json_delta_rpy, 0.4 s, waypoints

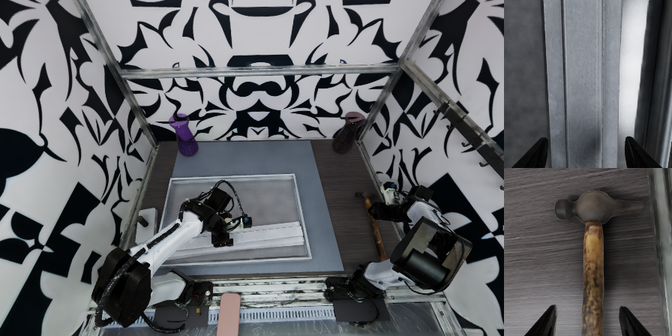R 267 -462 64, 44 5 -89, -10 -99 -10, 52. L 182 143 78, 2 -33 -94, -100 -7 0, 64. Camera -101 72 880, 60 -2 -80, -3 -100 0

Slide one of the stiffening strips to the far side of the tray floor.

{"right": {"position": {"x": 0.4, "y": -0.4, "z": -0.1}, "grip": 0.58}, "left": {"position": {"x": 1.5, "y": -0.8, "z": -30.4}, "rotation": {"roll": -0.2, "pitch": -0.1, "yaw": 0.2}, "grip": 0.70}}
